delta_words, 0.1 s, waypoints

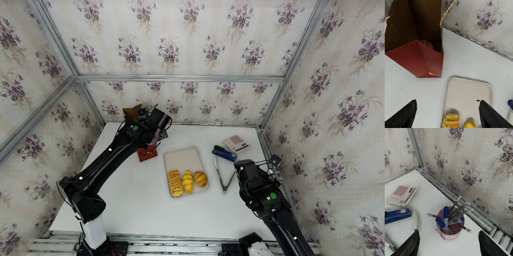R 297 595 312, 63 46 62, 70 0 -71, 70. L -176 578 499, -17 71 68, 92 -15 38, 71. Camera 873, 1 73 68, 100 -1 0

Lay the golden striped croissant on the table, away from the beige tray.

R up 1 tipnear 1 open 1 L right 39 down 30 near 15 tipnear 6 ccw 1 tipright 8 open 3
